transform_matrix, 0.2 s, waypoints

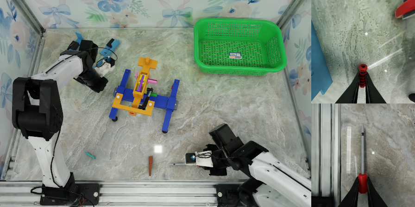R 107 -163 23, -2 42 -91, 100 2 -1, 17. L 425 247 17, 10 -8 -99, -60 -80 1, 14. Camera -2 0 844, 39 1 -92, 0 -100 -1
right matrix: -0.012 1.000 -0.021 0.107 0.910 0.019 0.415 -0.163 0.416 -0.014 -0.909 0.023; gripper: 0.017
left matrix: 0.797 -0.596 0.095 0.425 -0.591 -0.803 -0.078 0.247 0.123 0.006 -0.992 0.017; gripper: 0.014

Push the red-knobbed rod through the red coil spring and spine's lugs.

right matrix: 0.027 0.998 0.058 0.107 0.907 -0.049 0.418 -0.142 0.420 0.041 -0.907 0.071; gripper: 0.000
left matrix: 0.805 -0.582 0.119 0.422 -0.573 -0.813 -0.102 0.238 0.156 0.014 -0.988 0.079; gripper: 0.000
